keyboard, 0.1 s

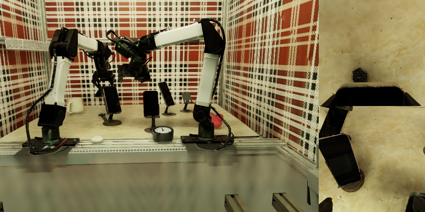R -129 112 1099, -25 59 77, 96 6 27, 89. L -308 172 1346, 4 89 45, 100 -1 -5, 71. Camera 338, 0 21 98, 100 1 0

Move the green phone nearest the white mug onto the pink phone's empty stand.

R> d13 r1 s7 k1 e2 L> x15
